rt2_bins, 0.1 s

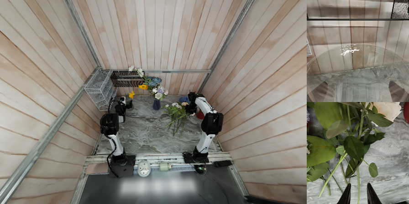R 374 -310 129, 1 -1 -100, -47 -88 0, 23. L 533 322 167, 98 -20 -1, -20 -98 0, 93. Camera -110 63 897, 64 -2 -77, -3 -100 1

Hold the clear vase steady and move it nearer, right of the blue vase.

0 128 128 128 128 128 128 190 128 128 128 128 128 128 0
